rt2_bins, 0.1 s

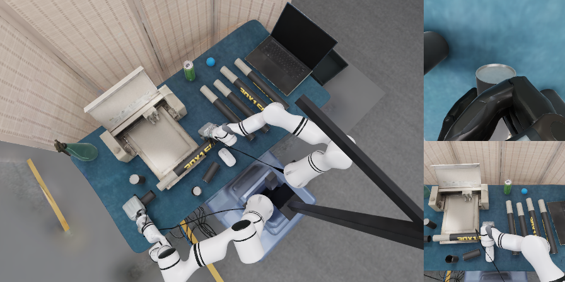R 373 60 69, -51 47 -72, 83 6 -55, 48, tips -26 92 121, -37 133 139, -36 83 85, -46 84 66, -63 80 59. L 357 527 61, 0 -18 -98, 100 2 0, 47, tips 7 91 121, 21 130 144, 23 80 81, 36 84 68, 53 80 60. Camera 188 199 1258, 15 -13 -98, -65 -76 0

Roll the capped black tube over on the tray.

0 128 128 125 123 126 128 194 128 128 128 128 128 128 128 128 128 128 128 128 128 128 128 128 128 128 128 128 128 191 128 128 128 128 128 128 128 128 128 128 128 128 128 128 128
